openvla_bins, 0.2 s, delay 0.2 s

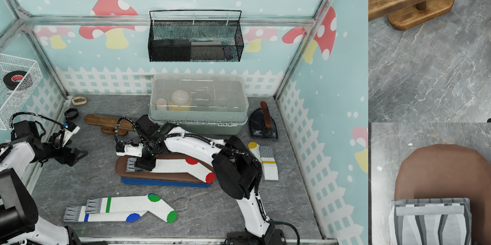R -175 157 846, -53 54 65, 0 -77 64, 57. L -424 101 865, 36 4 93, 83 45 -34, 90. Camera 871, 2 -61 -79

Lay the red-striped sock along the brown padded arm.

123 129 130 128 128 128 44 128 128 128 128 128 128 241
